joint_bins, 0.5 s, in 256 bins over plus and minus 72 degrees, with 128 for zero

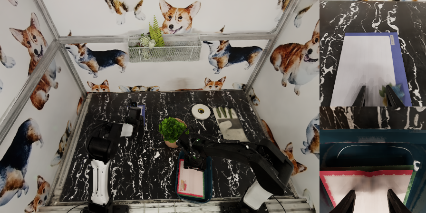R joints 46 96 57 -51 0 58, 189 -101 38, -1 0 -100, -18 -98 0, 50. L joints -16 122 65 14 -13 -11, 513 203 18, 75 3 -66, 3 -100 -1, 32. Camera -121 66 894, 64 -1 -77, -2 -100 -1

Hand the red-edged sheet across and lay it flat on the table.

128 128 128 128 128 128 0 123 93 110 113 133 132 89
